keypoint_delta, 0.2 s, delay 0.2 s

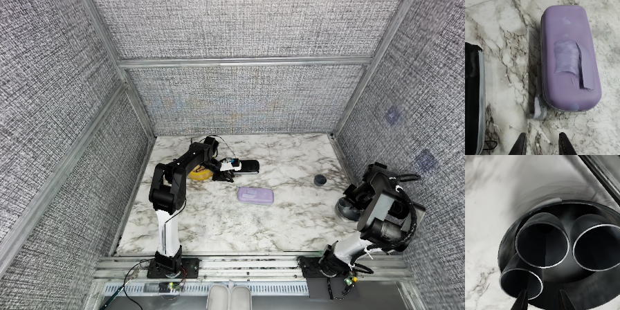R 500 816 378, -4 100 6, 65 7 -76, 25. L -21 787 508, 68 72 -11, -13 -3 -99, 26. Camera 885, -2 77 64, 100 2 0

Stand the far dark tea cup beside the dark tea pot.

R498519503503500495497499501 L500500500499499496501499505
